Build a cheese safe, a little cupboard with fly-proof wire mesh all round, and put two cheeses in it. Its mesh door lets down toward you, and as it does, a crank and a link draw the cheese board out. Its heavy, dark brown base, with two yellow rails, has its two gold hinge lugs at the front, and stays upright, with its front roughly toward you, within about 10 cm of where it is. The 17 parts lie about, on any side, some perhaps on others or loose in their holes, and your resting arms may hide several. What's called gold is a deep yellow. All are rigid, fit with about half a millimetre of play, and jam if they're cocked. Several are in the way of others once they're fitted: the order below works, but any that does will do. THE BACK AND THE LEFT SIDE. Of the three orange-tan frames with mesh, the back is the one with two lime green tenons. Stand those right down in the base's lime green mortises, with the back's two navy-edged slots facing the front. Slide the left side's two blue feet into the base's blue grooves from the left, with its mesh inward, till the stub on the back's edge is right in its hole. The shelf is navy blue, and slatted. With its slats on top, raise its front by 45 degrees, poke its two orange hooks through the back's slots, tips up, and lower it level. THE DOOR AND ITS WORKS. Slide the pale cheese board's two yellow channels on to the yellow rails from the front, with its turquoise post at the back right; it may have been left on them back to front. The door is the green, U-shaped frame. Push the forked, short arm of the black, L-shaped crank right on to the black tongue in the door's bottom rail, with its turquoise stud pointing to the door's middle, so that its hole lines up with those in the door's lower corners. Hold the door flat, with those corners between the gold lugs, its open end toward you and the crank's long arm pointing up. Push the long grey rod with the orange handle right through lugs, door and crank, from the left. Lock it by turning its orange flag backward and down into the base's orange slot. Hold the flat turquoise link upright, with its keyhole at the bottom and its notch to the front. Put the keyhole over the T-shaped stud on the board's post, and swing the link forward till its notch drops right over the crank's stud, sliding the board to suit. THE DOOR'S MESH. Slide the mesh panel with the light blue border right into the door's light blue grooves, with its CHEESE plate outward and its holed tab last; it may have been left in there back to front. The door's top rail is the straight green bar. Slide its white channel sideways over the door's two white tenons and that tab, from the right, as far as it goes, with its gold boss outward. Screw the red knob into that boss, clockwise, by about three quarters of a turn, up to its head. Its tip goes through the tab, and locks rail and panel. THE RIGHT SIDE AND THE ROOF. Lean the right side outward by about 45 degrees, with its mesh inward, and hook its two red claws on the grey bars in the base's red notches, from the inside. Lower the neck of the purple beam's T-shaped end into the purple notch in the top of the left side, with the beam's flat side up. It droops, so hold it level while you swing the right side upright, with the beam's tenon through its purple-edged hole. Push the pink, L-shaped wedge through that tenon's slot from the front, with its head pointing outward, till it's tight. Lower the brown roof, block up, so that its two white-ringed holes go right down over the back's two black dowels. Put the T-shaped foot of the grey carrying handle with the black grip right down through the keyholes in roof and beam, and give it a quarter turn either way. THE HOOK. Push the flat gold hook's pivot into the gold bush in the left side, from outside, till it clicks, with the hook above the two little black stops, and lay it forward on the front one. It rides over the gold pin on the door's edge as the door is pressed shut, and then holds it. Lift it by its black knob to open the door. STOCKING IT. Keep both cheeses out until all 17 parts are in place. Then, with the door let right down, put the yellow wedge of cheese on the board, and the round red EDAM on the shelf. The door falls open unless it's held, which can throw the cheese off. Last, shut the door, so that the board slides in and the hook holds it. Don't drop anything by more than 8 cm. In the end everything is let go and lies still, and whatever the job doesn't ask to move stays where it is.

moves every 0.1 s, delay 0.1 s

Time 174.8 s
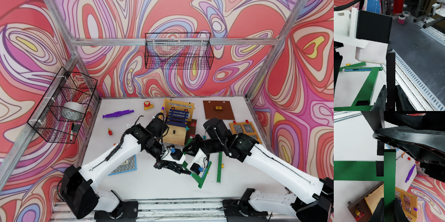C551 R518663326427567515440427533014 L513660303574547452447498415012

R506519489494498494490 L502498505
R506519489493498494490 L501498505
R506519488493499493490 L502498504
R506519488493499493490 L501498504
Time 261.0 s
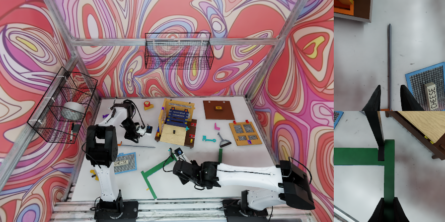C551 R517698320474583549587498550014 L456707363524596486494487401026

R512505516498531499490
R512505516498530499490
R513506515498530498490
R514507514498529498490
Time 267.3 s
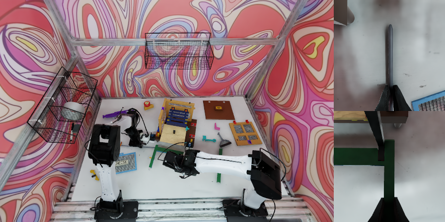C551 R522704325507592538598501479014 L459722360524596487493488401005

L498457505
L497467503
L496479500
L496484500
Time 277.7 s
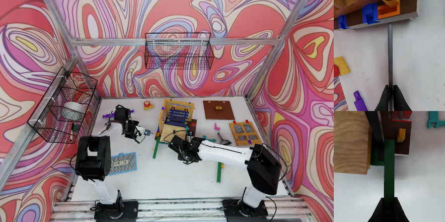C551 R526705341506592538599500485014 L457708380536584541480550416005

R504501505500501501490
R504501503500501500490
R505501502
R506502501499502500490
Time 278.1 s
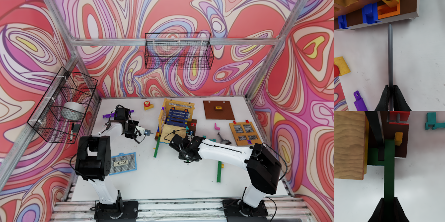C551 R528705342506592538599500484014 L457708380536584541480550416005

R508502501
R508502501499502499490
R508503500499503499490
R507503500499503499490
R506503500499504499490
R505503500499504499490
R505503501499505499490
R504503501499506499490
R503502502500506499490
R503502502500506499490
R503502501500505500490
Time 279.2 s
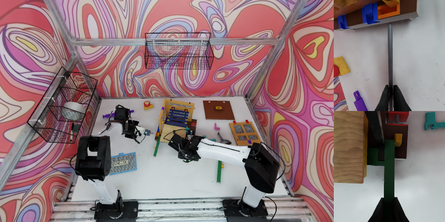C551 R527705343508592538598500481014 L457708380536584541480550416005

R501501501500504501490
R498501501500502502490
R497501502500501503490
R498501502
R498501501
R498501501
R498501501
R498501501
R498501501
R498501500
R498501500
R498501500
R498501500
R498501500
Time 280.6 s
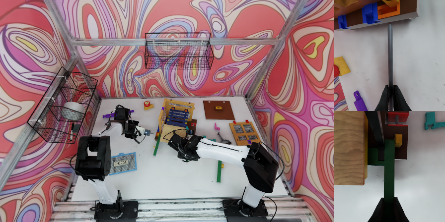C551 R527705343508592538598500480014 L457708380536584541480550416005

hold
hold
hold
hold
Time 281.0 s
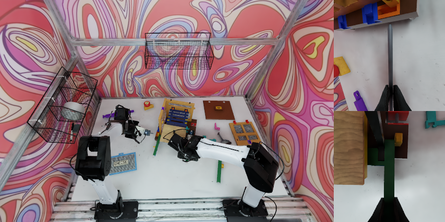C551 R527706343507593537598501480014 L457708380536584541480550416005

hold
hold
R500501504501501501490
R502501507502502501490
R502501507502503501490
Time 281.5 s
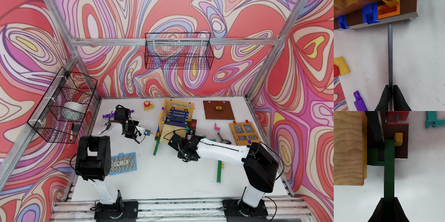C551 R527706343507593537598501479014 L457708380536584541480550416005

R502501507501502500490
R502501505500500499490
R502501503
R502501502
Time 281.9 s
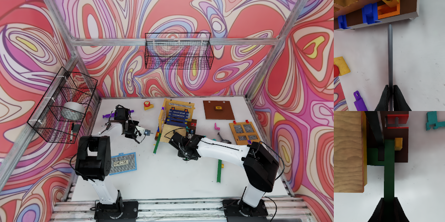C551 R527706344506592538597503478014 L457708380536584541480550416005

R502501502
R502501502
R502501501
R502501501
hold
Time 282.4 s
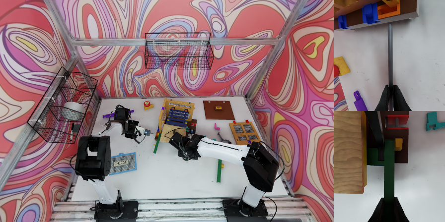C551 R527706345506592538598503478014 L457708380536584541480550416005

hold
R500501499
R499501498
R499501498
R499501498
R499501498
R499501498
R499501498
R499501498
R499501498
R499501498
R500501499
R502501501
R502501500
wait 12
L505500499
L509500498
L511500498
L510500498
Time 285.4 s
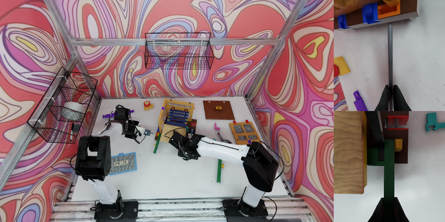C551 R527706345506592538598502478014 L457708380536584541480550415005

L511499498
L510498498
L511498498
L510497498
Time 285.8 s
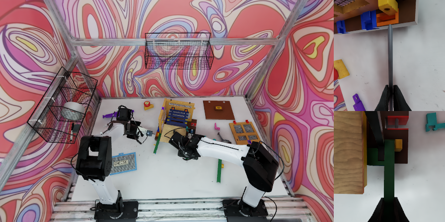C551 R527706345506592538598502478014 L460709379536584540480549415005

L507496499
L504495500
L503495501
L503495501
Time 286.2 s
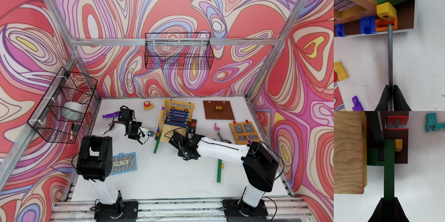C551 R527706345506592538598502478014 L461709379536584540480549415005

L503495500
L502495500
L501495500
L500496501
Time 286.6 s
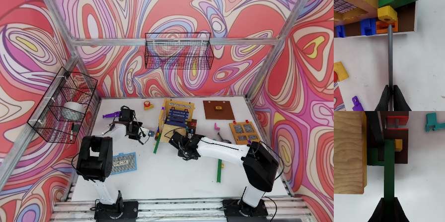C551 R527706345506592538598502478014 L462709379536584540481549415005

L500498501
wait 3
L495500501500499502496
L491500502
L489499503501498503496
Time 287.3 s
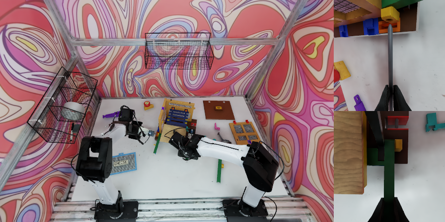C551 R527706345506592538598502478014 L462708379535584541481550415005

L491499503
L493499502
L494499502
L497498501
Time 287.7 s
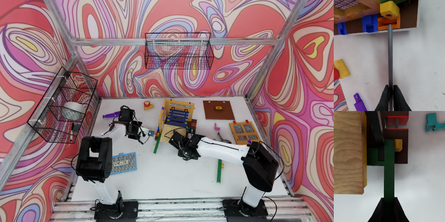C551 R527706345506592538598502478014 L461708379533585542481549415005

L501498500
L502498500
L502499500
L503499499
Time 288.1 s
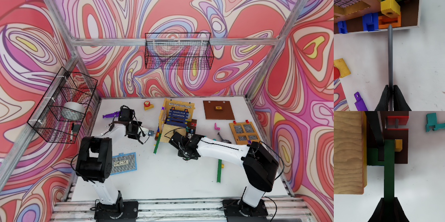C551 R527706345506592538598502478014 L461708379533585542481550415005

L504500499
L503500499
hold
hold
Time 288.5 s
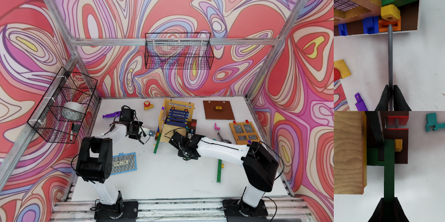C551 R527706345506592538598502478014 L462708379533585542481550415005

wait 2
L501500500
L502500500
L503499499
L504500499500501500495
L503500499
L503500499
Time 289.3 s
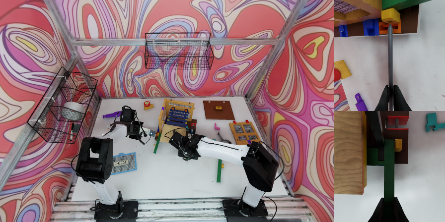C551 R527706345506592538598502478014 L463708379532584543481550416005

L503500499
L503500499
L503500499
L503500499
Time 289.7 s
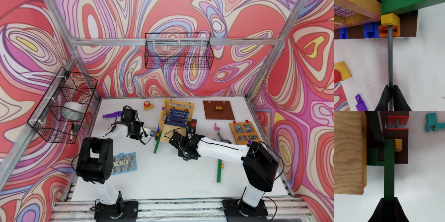C551 R527706345506592538598502478014 L464708379533584542480550416005

L503500499
L504501499
L504501499
L505501499
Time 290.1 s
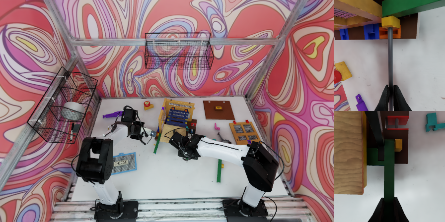C551 R527706345506592538598502478014 L464708379532585543480550416005

L506501499
L506501499
L507501499
L508502499499501498495
